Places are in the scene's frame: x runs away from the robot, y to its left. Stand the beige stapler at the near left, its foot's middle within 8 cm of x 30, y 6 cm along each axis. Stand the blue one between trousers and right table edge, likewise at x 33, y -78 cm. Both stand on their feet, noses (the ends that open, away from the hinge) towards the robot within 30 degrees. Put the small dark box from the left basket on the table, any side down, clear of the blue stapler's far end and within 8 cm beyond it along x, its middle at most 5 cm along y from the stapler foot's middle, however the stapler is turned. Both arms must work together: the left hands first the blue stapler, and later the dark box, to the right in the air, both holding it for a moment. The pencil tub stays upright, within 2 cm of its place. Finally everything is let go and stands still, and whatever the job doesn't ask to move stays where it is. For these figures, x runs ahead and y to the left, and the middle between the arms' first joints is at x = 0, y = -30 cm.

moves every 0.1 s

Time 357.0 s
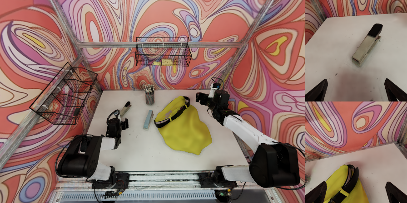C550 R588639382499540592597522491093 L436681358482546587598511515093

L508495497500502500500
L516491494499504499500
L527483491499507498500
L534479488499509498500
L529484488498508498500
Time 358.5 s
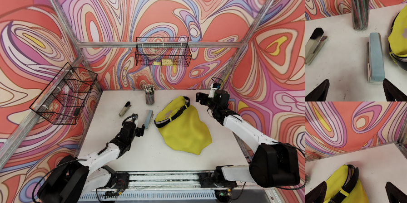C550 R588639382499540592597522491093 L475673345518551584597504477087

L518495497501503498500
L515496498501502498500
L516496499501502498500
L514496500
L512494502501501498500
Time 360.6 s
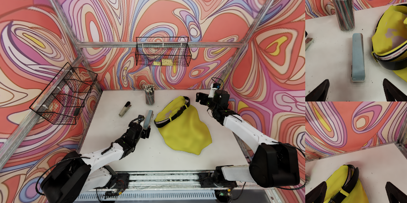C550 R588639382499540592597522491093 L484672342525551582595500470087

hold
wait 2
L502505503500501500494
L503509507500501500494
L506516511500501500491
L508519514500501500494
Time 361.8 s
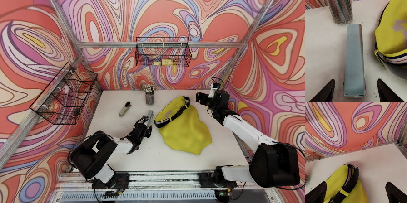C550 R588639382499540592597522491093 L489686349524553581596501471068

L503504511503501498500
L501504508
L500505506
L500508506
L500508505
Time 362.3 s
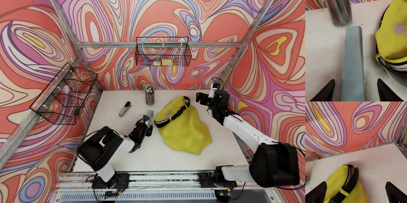C550 R588639382499540592597522491093 L490688352525551582596500471068

L499508505
L499507505
L499507504
L499507503
L498506501
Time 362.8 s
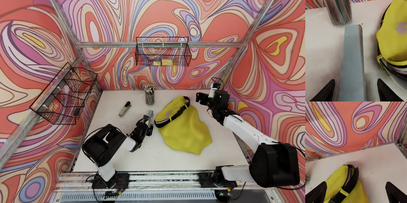C550 R588639382499540592597522491093 L491689353525550583596500471068

L498504501
L497504500
L497505500
L497505500
L497505499
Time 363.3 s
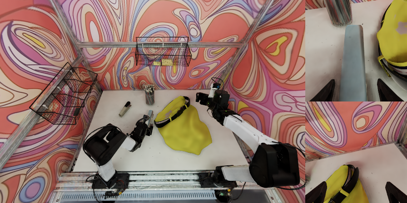C550 R588639382499540592597522491093 L491689354525550583596500471068

L499504499
L499502498
L499502499
L499502499
L498502499
L499501499
hold
hold
L499501499
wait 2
L499501499
hold
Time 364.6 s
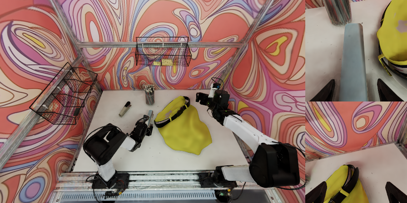C550 R588639382499540592597522491093 L490690354526551582595500470068

L499501499500500500460
L499501499500500500460
L500500500500500500460
L501500500500500500467
L501500500500501500467
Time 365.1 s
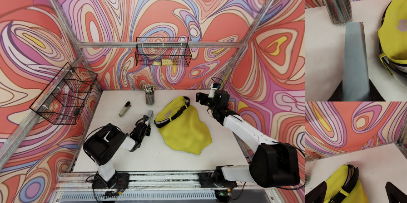C550 R588639382499540592597522491093 L490690353526551582595501470034

L501500500500501500467
R495502500498496498500 L501492499
R490504500497492496500 L500485499
R483507500494486492494 L499473498
R477509501492481490494 L499461498
R472509502491478489494 L500449500
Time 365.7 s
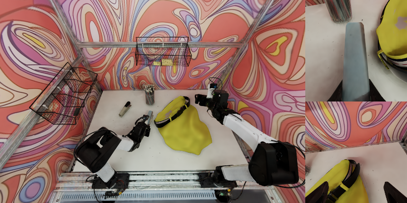C550 R585642382492546589599515501086 L489687350525555579595502469034

R469508501491476488500 L502440504504499497490
R476506499494481491500 L504449508505499497490
R477506497494482492500 L506447509505502497490
R477507497494481492500 L505446507505505497490
R478504499495483493500 L505446506505506497490
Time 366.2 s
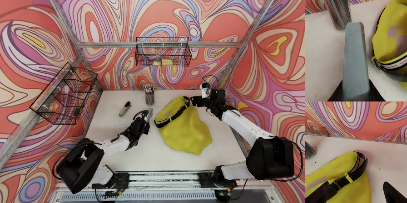C550 R577645381479555581598505521085 L488675350526557578594502467034

R476504497495480493500 L509442509507511496490
R473506494494477492500 L513445509507517496490
R470506493493474492495 L515452509506521496490
R468507490493472492495 L517455508507524495490
R467507487493471493500 L520457507508526495490
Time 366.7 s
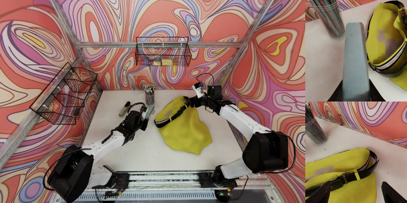C550 R569647380465563570589499546080 L488666351540559570587500451034

R468507484494471494500 L522457506509528494490
R467506483494470495500 L523458507509528494490
R468505481494470496500 L524460507509529494490
R468503480495469498500 L523464507508529495490
R468502477495469499500 L522466505508529495490
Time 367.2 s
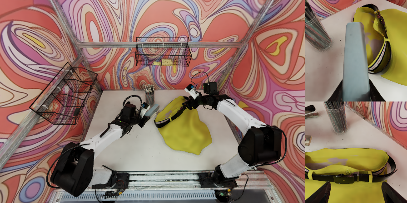C550 R559649376449569552569496572080 L492661353560558555570497428034

R468500475496469500500 L522465503508529495490
R468498474496469502500 L521465502508530494490
R468496472497469503500 L521466501507530494490
R469495471497469505500 L519467500507530494490
R470493470497469507500 L519469498506530494490
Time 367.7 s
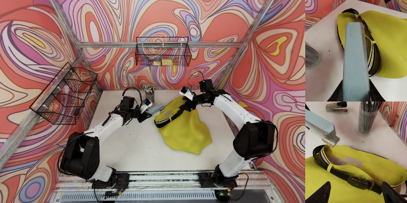C550 R549647370435569531540497591080 L496657355574557536546497411034

R471491470497470508500 L518470496506530494490
R478492475497477507500 L515473495505523494490
R480492475497480507500 L513475493504521494490
R482491476497482508500 L511476492503519493490
R482491478497483508500 L511475494503518493490
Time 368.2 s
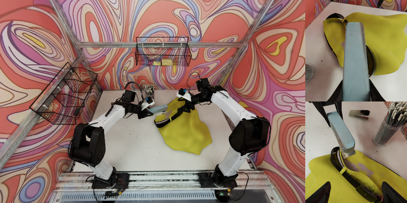C550 R543645364426566514517498599080 L499655356580557519525497403034

R484492481496485508500 L510476495503516493490
R486493482496487507500 L510476493503514493490
R487493483496488507500 L509476493502513493490
R488493484496489506500 L509477494502512492490
R490493486496491505500 L508477495501510492490
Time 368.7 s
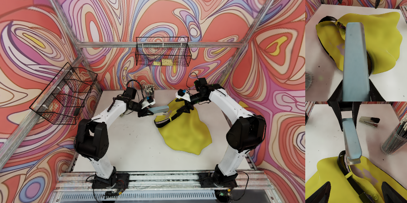C550 R540643361422562504504498600080 L500653356582557510513498401034

R491494487496492505500 L508478495501509492490
R491495487496493505500 L508478495501509492490
R491495488496493505500 L508477495501508492490
R492495489495494505500 L508477495501507492490
R493496490495496504500 L507478495501506492490
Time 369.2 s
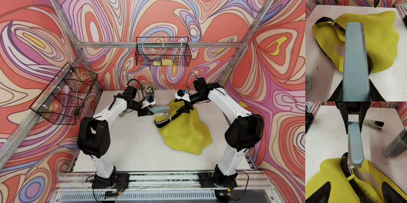C550 R538642359421561500498497600080 L501653356582557506509498400034

R494497491495497504500 L507478495501505491490
R495497492495497504500 L507478496501505491490
R495497492495497504500 L507480497501504492490
R495497492495498503500 L505484497501503493490
R496498494496498503500 L504491497500502495490
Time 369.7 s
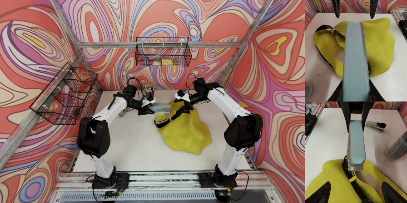C550 R537642358419559497496499600080 L502649355585552504505499400034

R497498495497499502500 L502496497
R498499498 L500498499
hold
hold
hold
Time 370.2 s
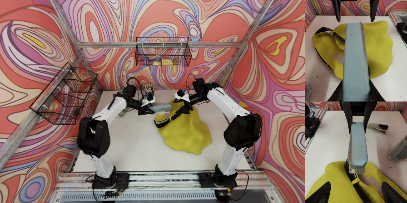C550 R537641357419558495495502600080 L502648355586550503504498400034

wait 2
R487501500
R476502500
R470503501
R473505502
R481507505500503498500
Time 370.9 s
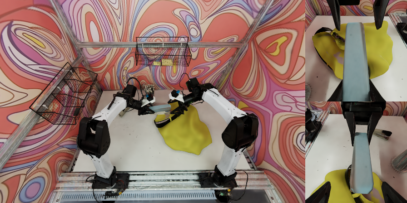C550 R527640355418556493492501600080 L502648355586550503504498400034

R487509507499504497500
R490511506499504496500
R495510507500504497500
R496508506501503497500
R496508506501503497500
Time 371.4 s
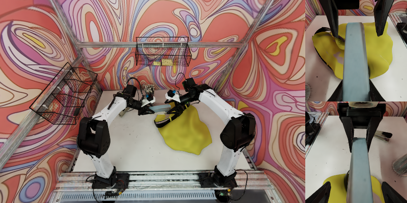C550 R522641356418556493493502600080 L502648355586550503504498400034

R495509505501503497500
R495509505501503497500
R496509505501503497500
R497510505500503497500
R499510505500502497500
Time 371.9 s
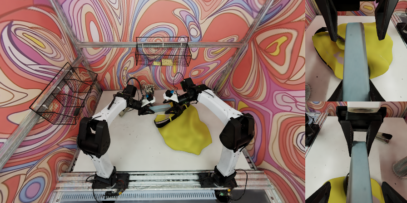C550 R519641355418556493493502600080 L502648355586550503504498400034

R501510505500502497500
R502510505501502497500
R502507504501502497500
R502506504501502497500
R502506503501502498500
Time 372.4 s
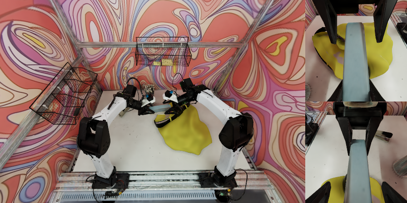C550 R519642356418558494494502600080 L502648355586550503504498400034

R502505502
R501503501
hold
R500498500
R500498500
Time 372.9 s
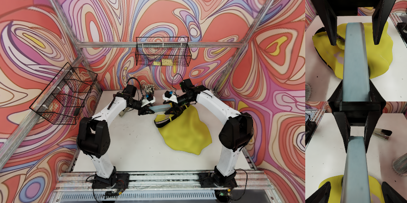C550 R519644357419559495495502600080 L502648355586550503504499400034

R500498499
R500498499
R500498499
R500498499
R501498499
R500498499
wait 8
R500498499500500500460
R501498499500500500460
R501499499500500500460
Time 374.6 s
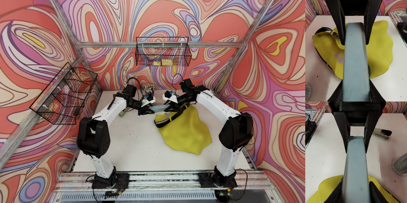C550 R519644357419559495495502600038 L502648355586551503504499400034

R500499499500500500460
R500499500500500500466
R500499500500500500466
R500499500500500500466
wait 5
L501500499500500500537
L501500499500500500537
